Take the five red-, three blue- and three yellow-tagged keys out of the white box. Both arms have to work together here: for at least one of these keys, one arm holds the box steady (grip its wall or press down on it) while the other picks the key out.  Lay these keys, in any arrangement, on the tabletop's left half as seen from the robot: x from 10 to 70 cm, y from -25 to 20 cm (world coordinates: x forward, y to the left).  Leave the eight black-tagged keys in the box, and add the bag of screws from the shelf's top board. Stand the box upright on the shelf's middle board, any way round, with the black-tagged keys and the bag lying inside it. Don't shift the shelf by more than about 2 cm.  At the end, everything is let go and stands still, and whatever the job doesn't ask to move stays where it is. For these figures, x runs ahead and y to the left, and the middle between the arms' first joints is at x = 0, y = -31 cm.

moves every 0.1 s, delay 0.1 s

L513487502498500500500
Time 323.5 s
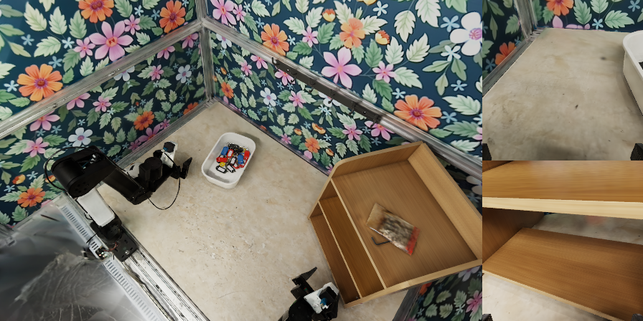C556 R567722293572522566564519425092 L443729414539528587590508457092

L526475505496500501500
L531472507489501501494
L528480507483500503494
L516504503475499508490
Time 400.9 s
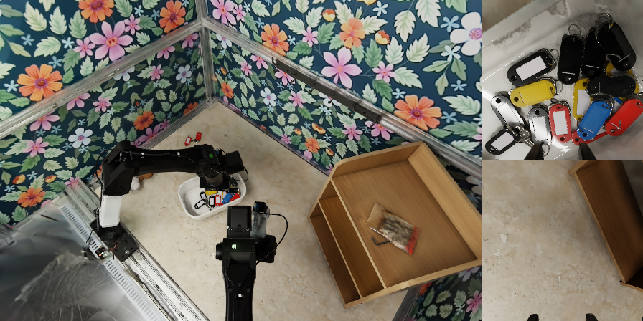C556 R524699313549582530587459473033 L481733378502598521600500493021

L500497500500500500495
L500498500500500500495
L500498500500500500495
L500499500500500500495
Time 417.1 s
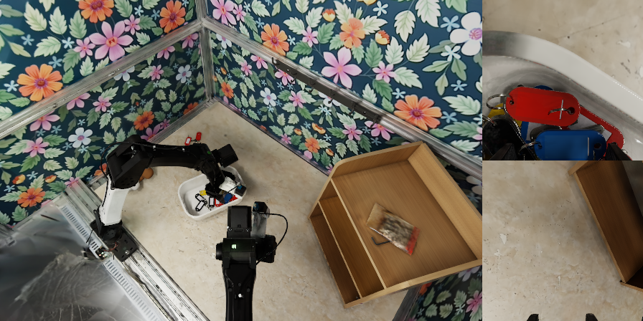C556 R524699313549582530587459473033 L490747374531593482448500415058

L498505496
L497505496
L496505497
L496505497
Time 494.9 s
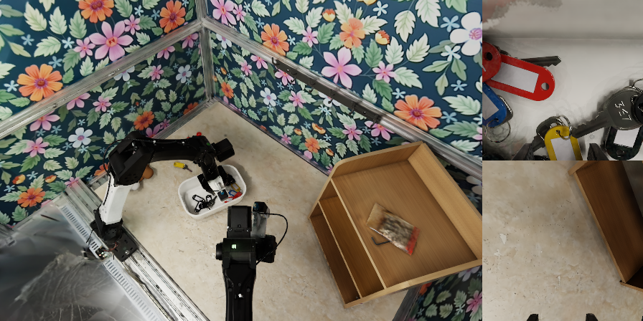C556 R524699313549582530587458473033 L479748379516597481411506455035

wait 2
L500501501
L501504501
L501506500
L500509500
L500507500
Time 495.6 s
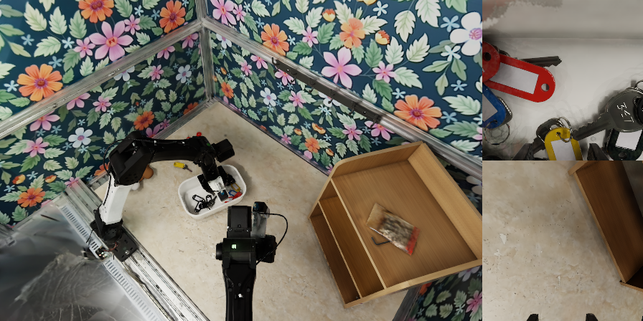C556 R524699313549582530587458473033 L480749379516597481411506455035

L500505500
L501502501
hold
hold
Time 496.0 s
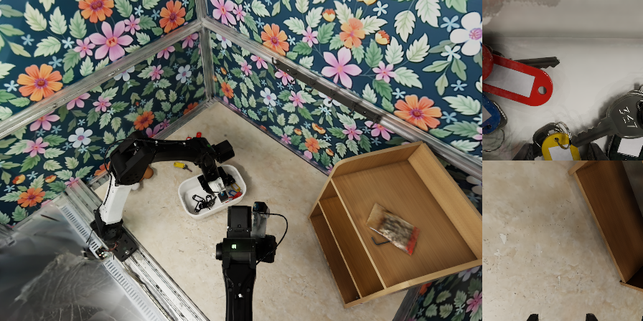C556 R524699313549582530587458473033 L479750379516597481411506455035

hold
L500501500501499500479
L500501500501499500479
L499501499500500501488
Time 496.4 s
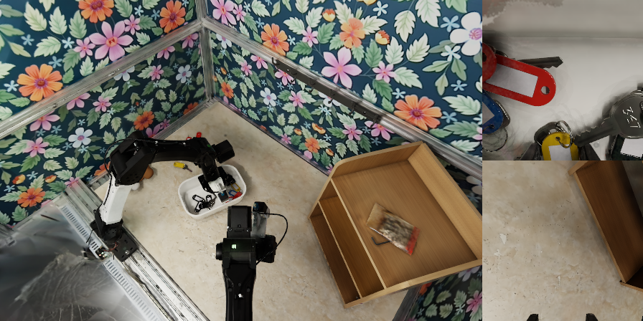C556 R524699313549582530587458473033 L480750379517597481411507455024

L498501499500500501492
L499501499500500501492
L499500499500500501492
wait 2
L497486500
L496471501
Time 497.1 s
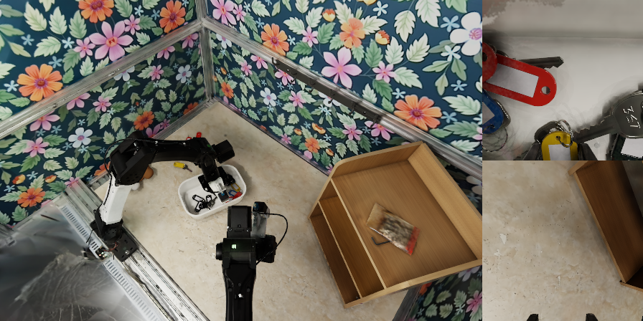C556 R524699313549582530587458473033 L480750379517597481411507454023

L495450505
L498430510
L510414520498500498490
L516408524495500500490
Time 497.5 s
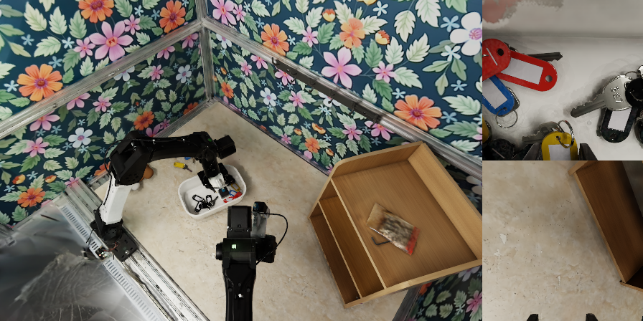C556 R524699313549582530587458473033 L480740380514597480411503454023

L508434518494500501490
L491474501491500506490
L476502486489501510490
L485501489492501506490
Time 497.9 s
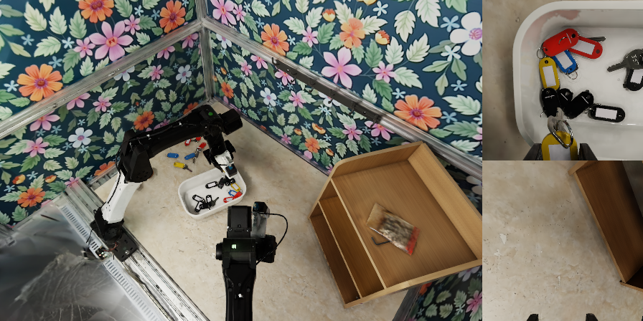C556 R524699313549582530587458473033 L487721388516597482412506454023

L493496495495501501490
L497494498497501499490
L499494500498501498490
L501494502
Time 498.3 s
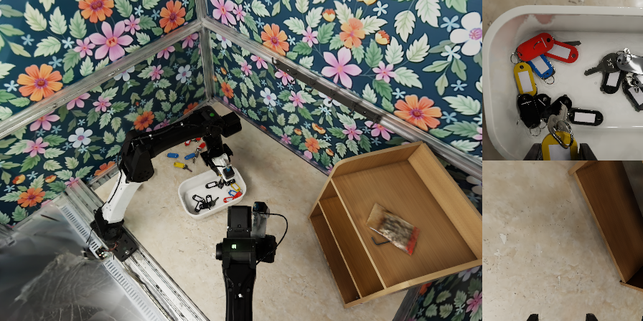C556 R524699313549582530587458473033 L483722385511597477411499454023

L502495502
L502497502
hold
hold
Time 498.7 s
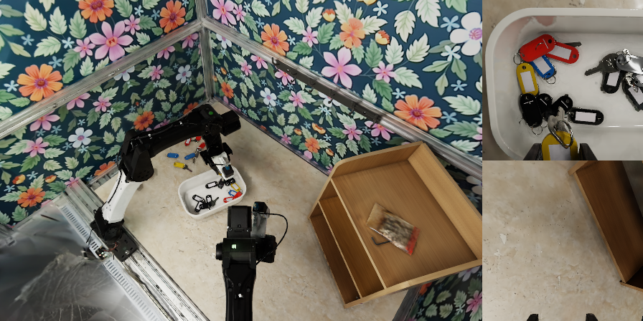C556 R524699313549582530587458473033 L484721386513596476411500455023

hold
L492499527502485498508
L484499553504470497500
L477499575506458495500
L474497583507452495500
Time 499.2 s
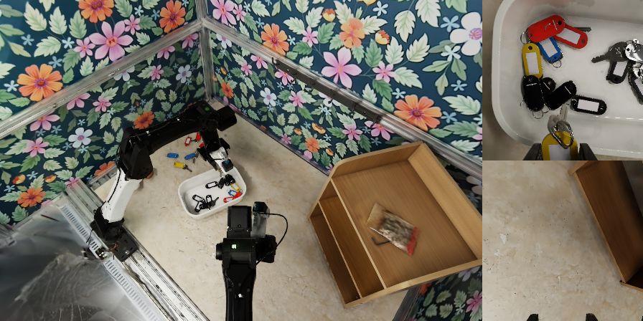C556 R524699313549582530587458473033 L480722394517596478419501442023

L478493582509451494500
L481490580511451494500
L485501576511454495500
L487513574511456495500
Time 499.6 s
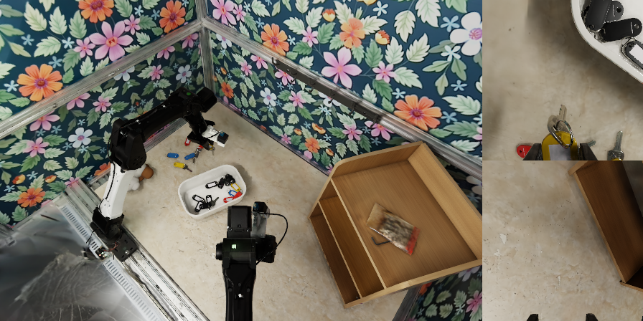C556 R524699313549582530587458473033 L471723419527596493456506411023

L500536553509469497500
L510559532506481498500
L523567514504490500500
L533561509505495500500
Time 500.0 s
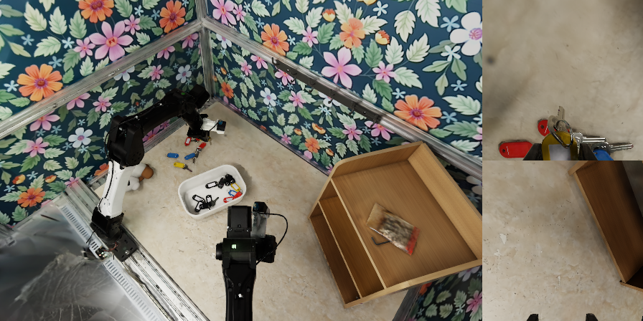C556 R524699313549582530587458473033 L468733432529596505484510402023

L538543508507497498500
L535535508507497498500
L520527507505497500500
L510514508505497500500
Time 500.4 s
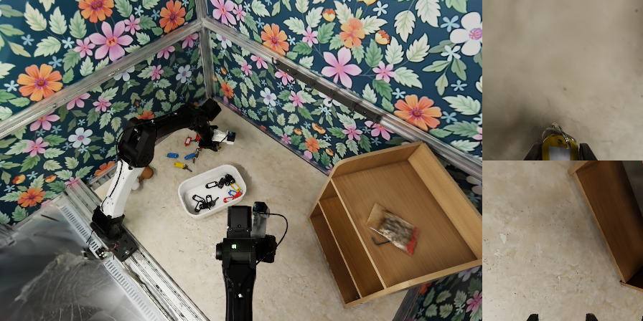C556 R524699313549582530587458473033 L477747431529596505484510402023

L506503509506497500514
L506500508505497499513
L505500507505497500508
L504500507504498500500
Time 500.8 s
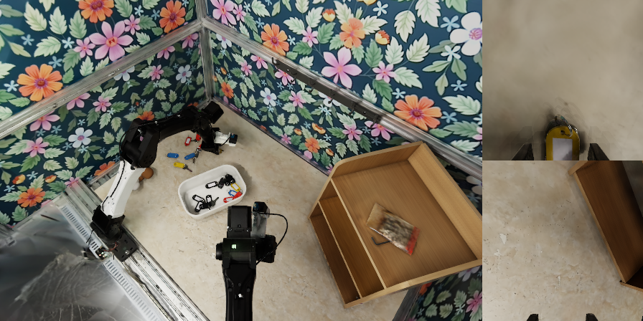C556 R524699313549582530587458473033 L478749432529595507485511402035

L503501506504498500500
L502501503
L501501501
L500502498
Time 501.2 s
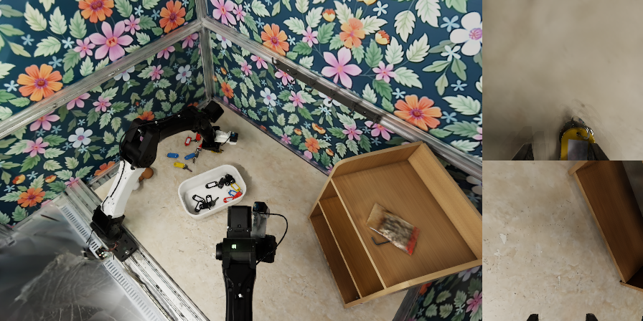C556 R524699313549582530587458473033 L479749434529595511488515402035

L500477497
L499452496
L499427496
L499410497
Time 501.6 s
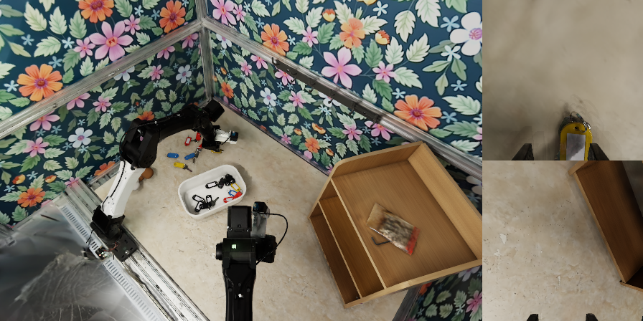C556 R524699313549582530587458473033 L479745434528595511488515402035

L498418476498504501500
L495436453494507504500
L495470425490511507500
L499485412489514507500
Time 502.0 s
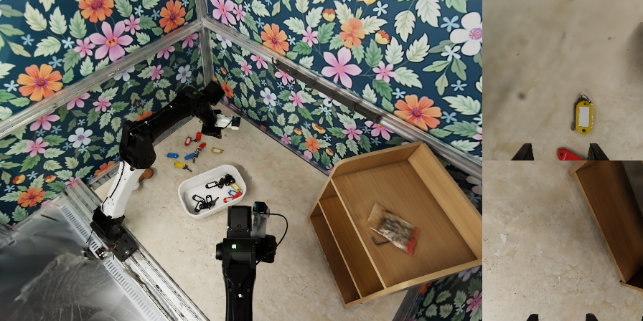C556 R524699313549582530587458473033 L482723431530595512485517403035

L503490409491515504495
L508490416493515501495
L510494422494514499495
L512497426494513498500
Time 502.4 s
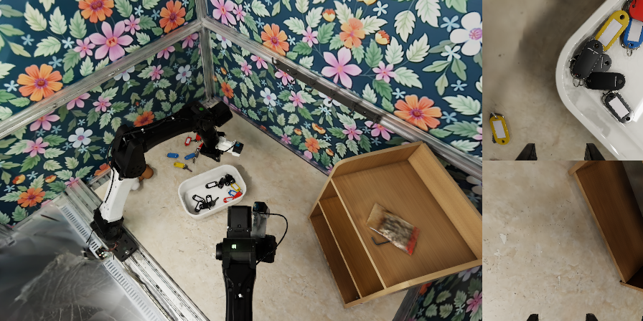C556 R524699313549582530587458473033 L483724401521598497467504406030

L510512447496509497500
L509525467497506496500
L506518487498502495500
L506504500500500494500
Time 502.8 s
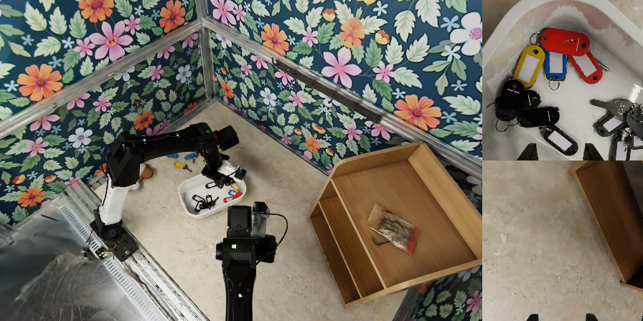C556 R524699313549582530587458473033 L484732382517598490456498410029

L509491503500500494500
L506489501499500495500
L503490499499500496500
L502490499498500497500
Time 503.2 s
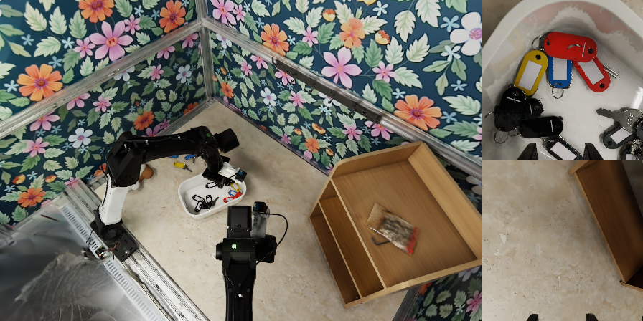C556 R524699313549582530587458473033 L486734383519598491456500410029

L501490499499500497500
L500491500
L500491501
L500493502
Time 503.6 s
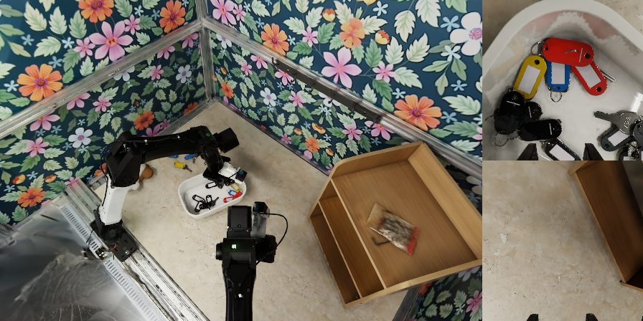C556 R524699313549582530587458473033 L486733382521597490456500410029

L500497502
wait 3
L505513499
L508523498
L508528498
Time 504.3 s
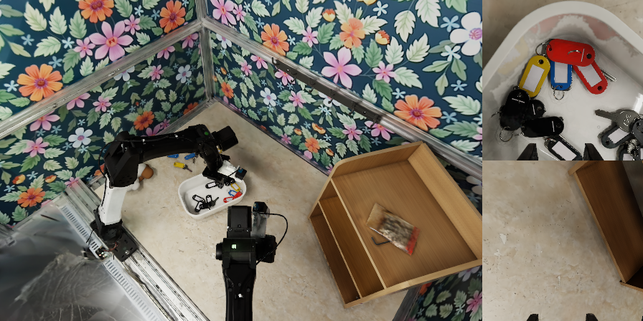C556 R524699313549582530587458473033 L487731383523597491456502410029

L507535496
L504540495498500504500
L503541493497500505500
L503537492498500504500
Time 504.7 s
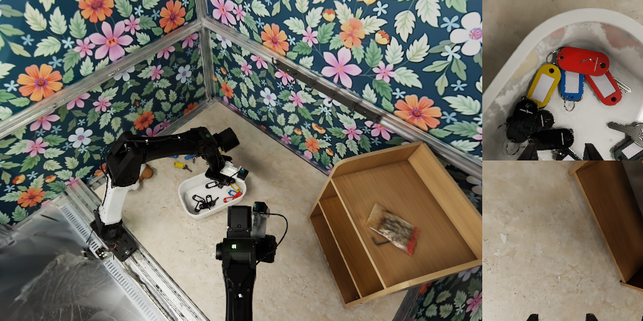C556 R524699313549582530587458473033 L489735384525596492457504410029

L502533492498500504500
L501530492498500504500
L500528493498500504500
L499529492498501504500
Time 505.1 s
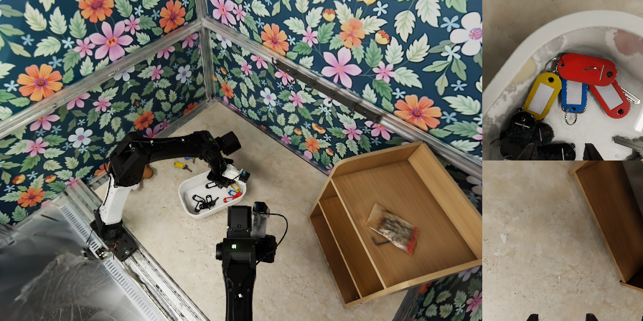C556 R524699313549582530587458473033 L490739384526596492458503409029

L499530491498501504500
L499531491498501505500
L499529491498501505500
L497526491498501505500
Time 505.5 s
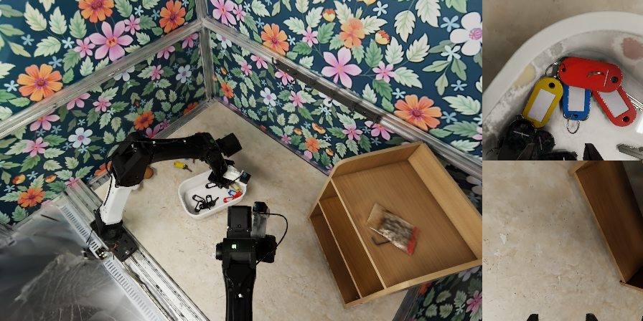C556 R524699313549582530587458473033 L491742384526596492457504410029

L496523492498500504500
L496522492498500505500
L496521492498500505500
L496520492498501504500
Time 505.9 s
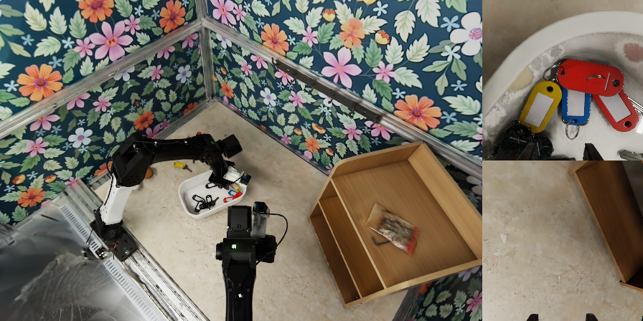C556 R524699313549582530587458473033 L491743384526596491458503409029

L496518493498501504500
L496513496499500503500
L499506499
hold
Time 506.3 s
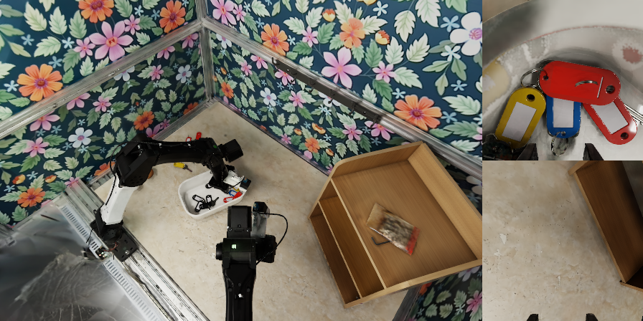C556 R524699313549582530587458473033 L490748382522597489457500410029

hold
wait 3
L499502501
L499505501
L499508500
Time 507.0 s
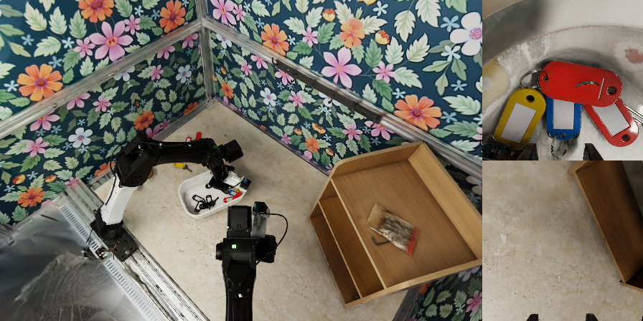C556 R524699313549582530587458473033 L490748382522597490457500410029

L500510501
L501508501
L501505501
L501502501
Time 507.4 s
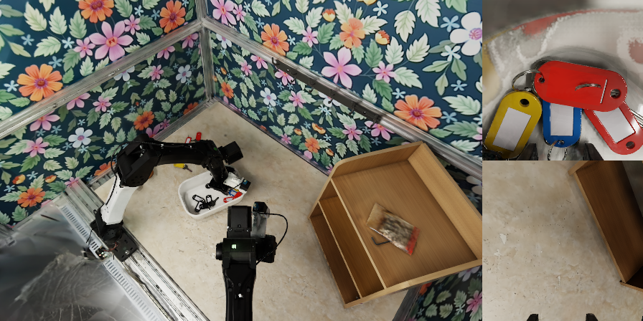C556 R524699313549582530587458473033 L490750382522597490457500410029

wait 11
L507501497
L514501493
L514501494
L510501494
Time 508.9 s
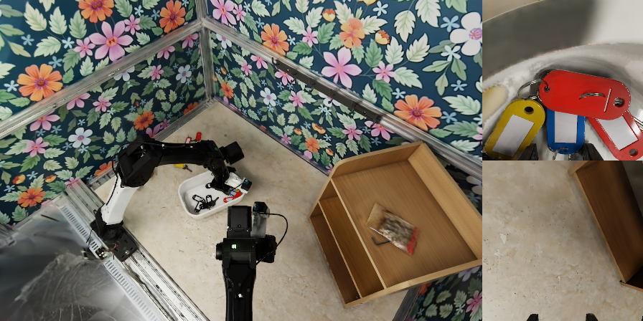C556 R524699313549582530587458473033 L492750381523597490457501410029

L503501496
L501501497
L501501497499500501485
L501501497499500501485
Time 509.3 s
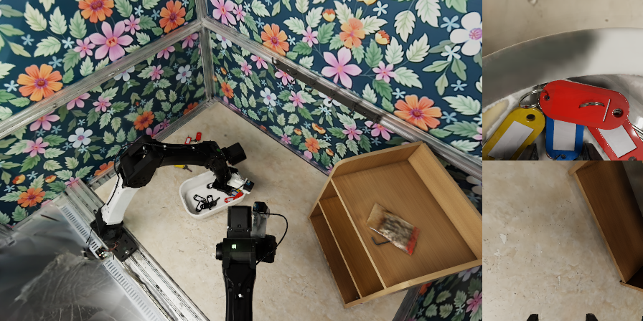C556 R524699313549582530587458473033 L493750381523597490457501410026

L501501498500500501491
L500501498500500501492
L500501499500500501492
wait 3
L497501499
L494500500
L489500501
L485500501
L481500502
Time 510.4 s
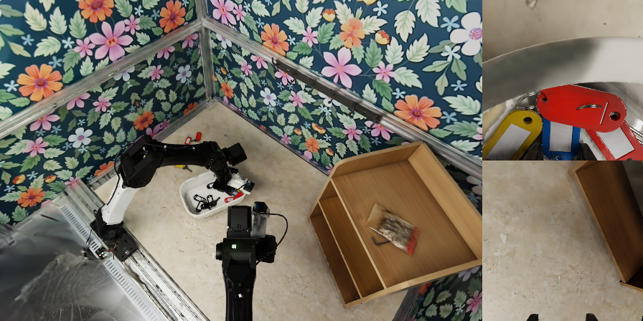C556 R524699313549582530587458473033 L494750381524597490457501410022

L477501501
L474501502499501503490
L470501503499501505490
L471501502499501506490
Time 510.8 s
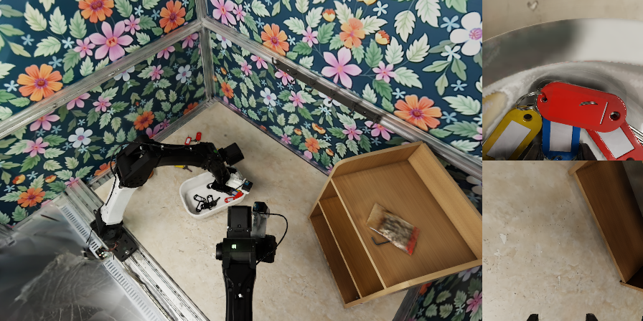C556 R524699313549582530587458473033 L493750381528595491457504410022

L472501501499500507490
L475501501499500507490
L475501500499500507490
L475501500499500507490
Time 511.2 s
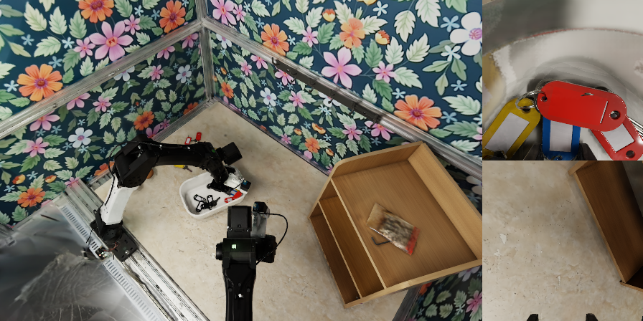C556 R524699313549582530587458473033 L492750381529595490456504410022

L475501500499500507490
L475501500499500508490
L475501500499499508490
L479500500499499508490
L482498500499499508490
L485497500499499508490
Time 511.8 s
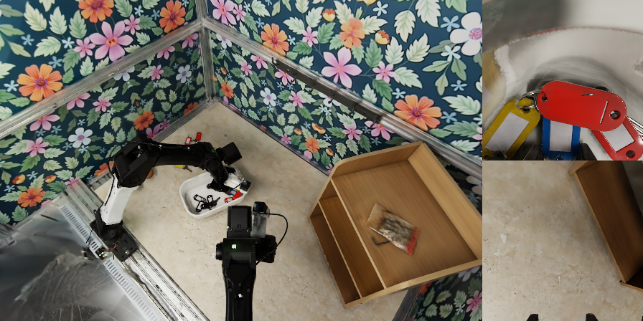C556 R524699313549582530587458473033 L492750381529595490456504410022

L488496501499499507490
L490496501499500506490
L491496501499500505490
L491496500499500504490
